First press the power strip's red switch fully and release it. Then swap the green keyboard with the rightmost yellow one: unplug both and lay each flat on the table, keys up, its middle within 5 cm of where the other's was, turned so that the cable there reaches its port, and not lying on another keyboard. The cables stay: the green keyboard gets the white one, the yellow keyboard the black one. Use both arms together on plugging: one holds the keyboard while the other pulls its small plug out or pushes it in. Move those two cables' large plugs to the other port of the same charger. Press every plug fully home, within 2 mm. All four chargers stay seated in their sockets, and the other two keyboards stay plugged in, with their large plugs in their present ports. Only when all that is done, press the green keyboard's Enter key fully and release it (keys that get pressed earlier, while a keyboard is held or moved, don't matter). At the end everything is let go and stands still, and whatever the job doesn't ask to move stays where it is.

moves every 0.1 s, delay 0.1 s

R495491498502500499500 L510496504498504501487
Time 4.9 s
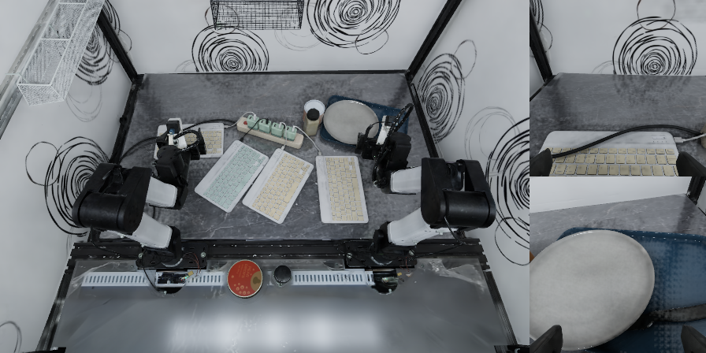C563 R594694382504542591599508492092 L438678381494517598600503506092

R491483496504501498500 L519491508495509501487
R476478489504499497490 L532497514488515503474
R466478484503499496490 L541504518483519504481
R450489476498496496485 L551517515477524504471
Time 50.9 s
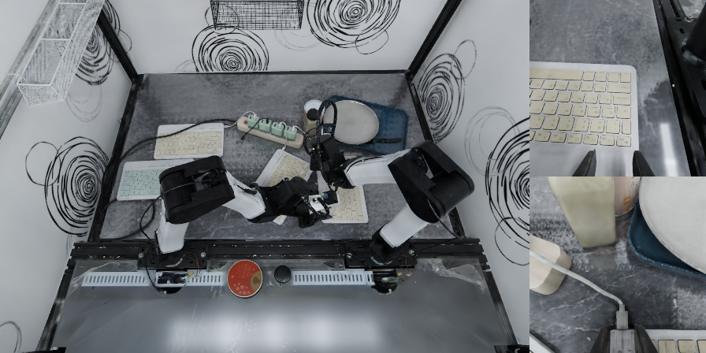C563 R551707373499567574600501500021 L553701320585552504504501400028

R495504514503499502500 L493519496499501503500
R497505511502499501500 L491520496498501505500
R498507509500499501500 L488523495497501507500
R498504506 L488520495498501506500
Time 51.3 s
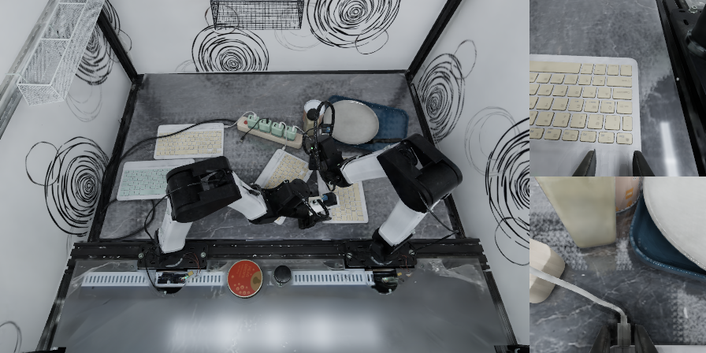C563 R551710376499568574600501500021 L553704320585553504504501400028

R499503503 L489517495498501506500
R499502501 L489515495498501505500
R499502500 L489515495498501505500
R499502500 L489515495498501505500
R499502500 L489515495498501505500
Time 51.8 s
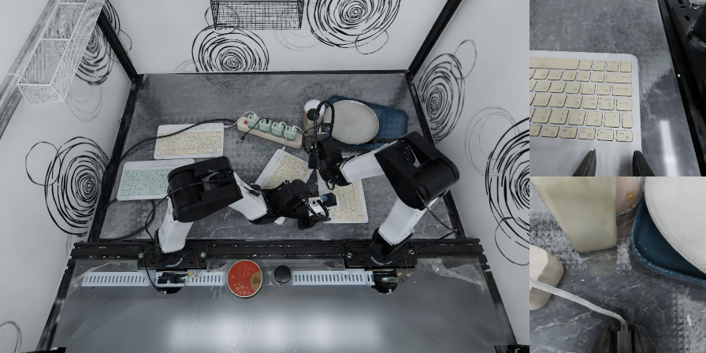C563 R551711377499568574600501500021 L553705320584554504504501400028

R499502500500499500478 L484523494497501509500
R499502500500500500478 L480529493496500512500
R498502499500499500491 L473538491494500516500
R499502499500500500491 L466548488493500521500
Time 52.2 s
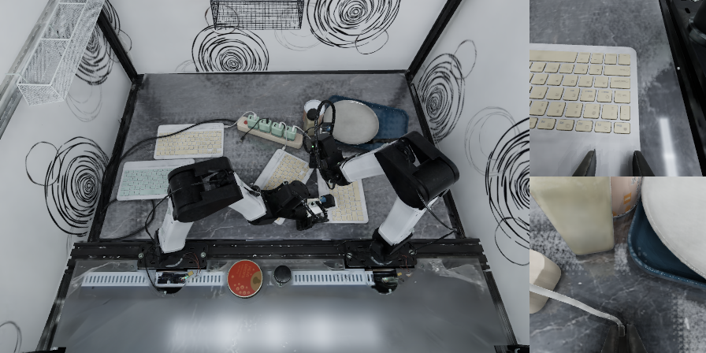C563 R552710377499567574600501500009 L552707320584555504504501400028

R498497505502500501491 L459557486491499525500
R498492510504501502491 L453566484490499529500
R497487516506501503491 L453566478489501529500
R496483521508502504491 L453566472487503529500
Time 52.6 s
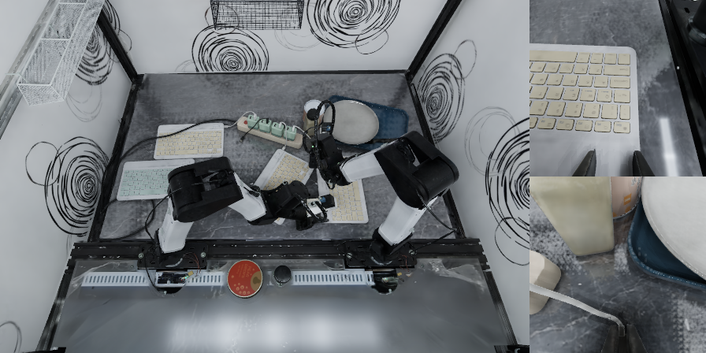C563 R552710377499567574600501500009 L551707320584554504504501400028

R494478525510502504491 L452567467485505529500
R493473529512502505491 L451568462484507530500
R497487517504500502491 L457559477488503526500
R501503508495498498491 L464551491492498522500
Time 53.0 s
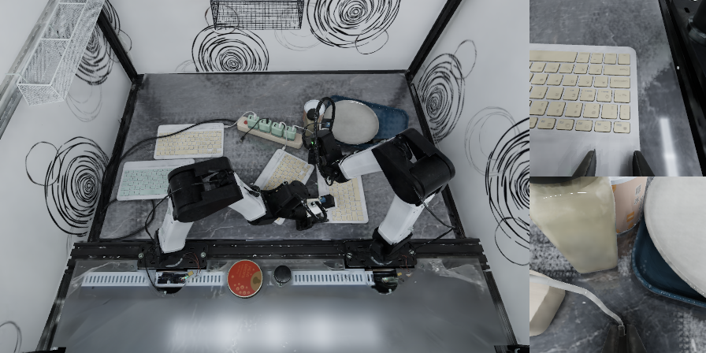C563 R551709382498564577600503499009 L551707320584554504504501400028

R502506503494498497491 L472539493494499517500
R501504501495499498491 L481527495495499512500
L489516496497500507500
R500497501 L497504498499500502500
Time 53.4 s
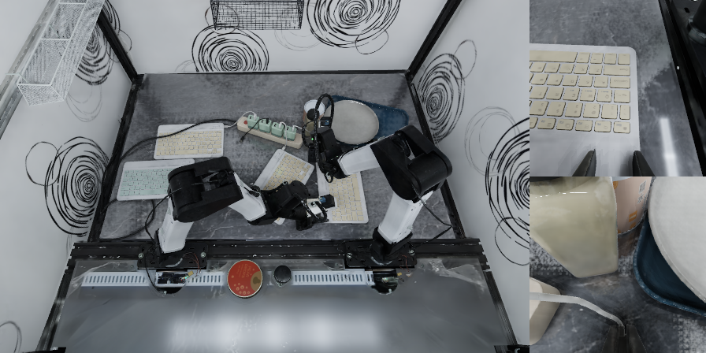C563 R551711383498567574600502501009 L551707320584554504504501400028

R501497501 L496505498498500503500
R501497501 L496506498498500503500
R501497500 L496506498498500503500
R501497500 L496506498498500503500
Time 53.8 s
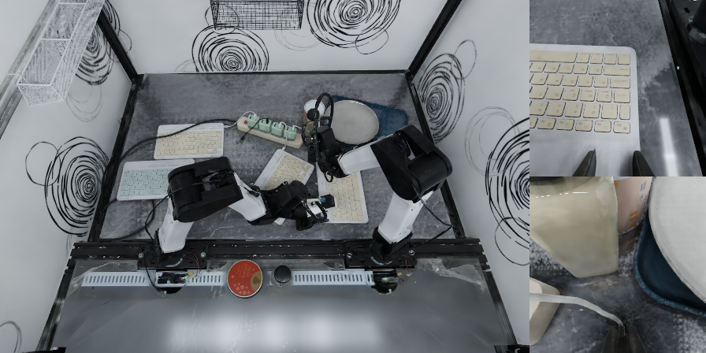C563 R551711383498568573600502501009 L551707320584554504504501400028

R501497500 L496506498498500503500
R501497500 L496506498498501503500
R500497500 L496506498499501503500
R500497500 L496506498499501503500
R501497500 L496506498498500503500
